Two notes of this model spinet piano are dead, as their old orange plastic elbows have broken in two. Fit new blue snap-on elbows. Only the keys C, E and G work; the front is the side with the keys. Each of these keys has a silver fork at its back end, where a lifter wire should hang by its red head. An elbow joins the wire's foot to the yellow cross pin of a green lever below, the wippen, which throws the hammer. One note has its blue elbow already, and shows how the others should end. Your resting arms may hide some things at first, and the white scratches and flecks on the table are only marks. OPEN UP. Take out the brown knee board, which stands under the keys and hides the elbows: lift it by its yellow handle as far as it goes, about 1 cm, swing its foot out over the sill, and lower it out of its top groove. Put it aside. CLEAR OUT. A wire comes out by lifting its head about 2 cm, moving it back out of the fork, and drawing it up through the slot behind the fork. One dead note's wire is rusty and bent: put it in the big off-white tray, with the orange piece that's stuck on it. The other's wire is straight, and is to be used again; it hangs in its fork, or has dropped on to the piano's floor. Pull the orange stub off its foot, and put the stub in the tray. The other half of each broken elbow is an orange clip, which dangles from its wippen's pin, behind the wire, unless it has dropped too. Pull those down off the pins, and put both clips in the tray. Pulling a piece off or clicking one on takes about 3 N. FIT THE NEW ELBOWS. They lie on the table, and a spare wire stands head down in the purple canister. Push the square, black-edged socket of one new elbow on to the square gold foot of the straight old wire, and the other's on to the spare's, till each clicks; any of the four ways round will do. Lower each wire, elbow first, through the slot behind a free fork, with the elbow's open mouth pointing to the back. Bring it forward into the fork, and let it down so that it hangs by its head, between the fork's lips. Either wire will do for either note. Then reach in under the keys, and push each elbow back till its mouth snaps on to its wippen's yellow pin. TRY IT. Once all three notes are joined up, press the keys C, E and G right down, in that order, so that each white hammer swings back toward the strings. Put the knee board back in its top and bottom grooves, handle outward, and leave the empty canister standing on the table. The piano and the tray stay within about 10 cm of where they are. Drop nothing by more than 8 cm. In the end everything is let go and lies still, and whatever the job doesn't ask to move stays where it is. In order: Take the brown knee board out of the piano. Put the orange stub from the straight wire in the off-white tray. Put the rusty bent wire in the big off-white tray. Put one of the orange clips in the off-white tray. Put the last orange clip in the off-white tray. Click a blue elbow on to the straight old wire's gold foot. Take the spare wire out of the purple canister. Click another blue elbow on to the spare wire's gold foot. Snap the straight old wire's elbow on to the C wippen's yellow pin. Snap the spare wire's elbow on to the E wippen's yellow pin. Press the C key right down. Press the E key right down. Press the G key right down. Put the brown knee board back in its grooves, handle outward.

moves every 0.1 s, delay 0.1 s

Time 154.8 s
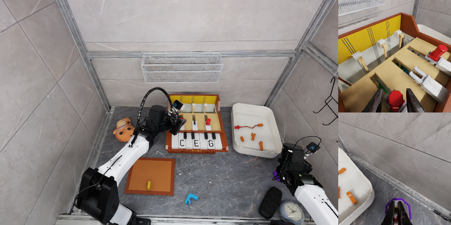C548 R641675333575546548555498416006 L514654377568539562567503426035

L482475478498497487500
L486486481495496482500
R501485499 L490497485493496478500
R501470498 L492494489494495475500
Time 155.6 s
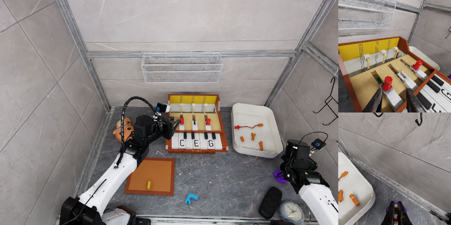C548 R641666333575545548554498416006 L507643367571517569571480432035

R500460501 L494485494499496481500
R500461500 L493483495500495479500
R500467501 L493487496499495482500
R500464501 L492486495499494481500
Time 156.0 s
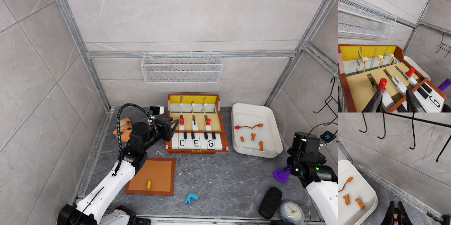C548 R641653333575545548554499416006 L505640364570504571568467435035

R499464500 L492483495499493479500
R499467501 L493487495499494482500
R499463500 L492486495499494480500
R499463500 L490485495499494479500
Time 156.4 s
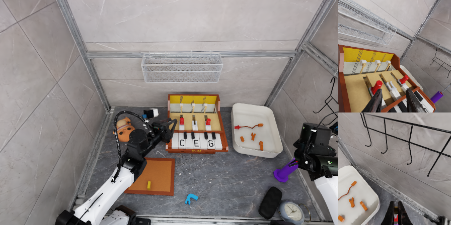C548 R642642333575545548554499416006 L503636361566492575565455439035

R499468501 L492489496499495482500
R493468502499498502494 L491487495499494480500
R486470503499497505494 L490485493499493477500
R477471508500496508494 L488485491498492474500
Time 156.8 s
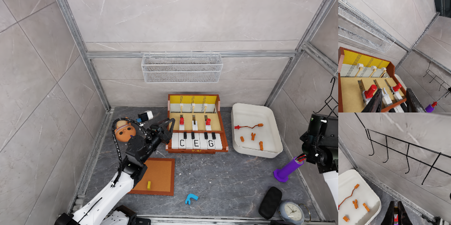C548 R641631333575545548554500416006 L501632359560481578558443441035

R469476510501495511494 L486483491498491473500
R462489511501494515494 L484482492498490472500
R459498511501493517494 L483484493498490472500
R456502512502493518494 L482486493498490472500
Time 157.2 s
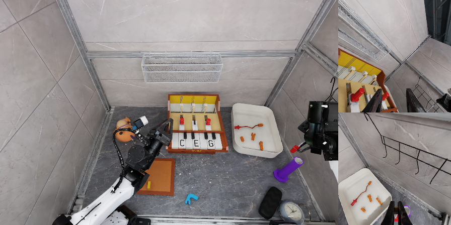C548 R632621338568550554559507420006 L499627354548467581545430445035

R454502513503492519494 L481487493497490472500
R452500514503492520494 L482487492497490472500
R452500514504493521494 L481487492497490472500
R452500514504493521494 L481489492497489472500
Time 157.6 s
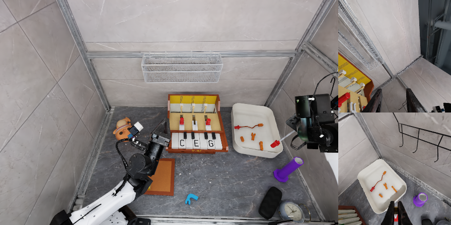C548 R618620342554557562564520426006 L495621350531457584528419448035

R452500514503492520494 L482492494497489473500
R452499515503492520494 L487498499496492481500
R451498515503492520494 L490502503496494489500
R450499515503492520494 L494503504497496495500
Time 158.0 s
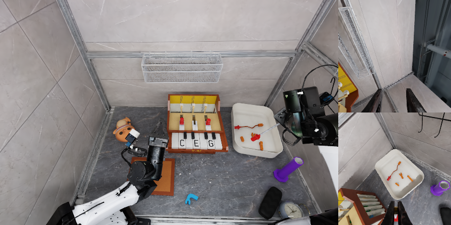C548 R605618347538562569565535432006 L491617347514451586511414450035

R450499515503491520494 L499504504498498499500
R450499515503491520494 L503505504
R451498515503491520494 L506506505497500502500
R450496515504491521494 L506506505497500503500
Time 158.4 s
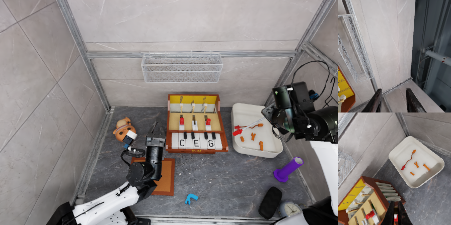C548 R591617351522564573563548439006 L489616347508451587509414450035

R449495515504490521494 L506505504498501503500
R449494516505490521494 L504502502
R449492516506490521494 L503501501
R449492516506489521494 L503500501
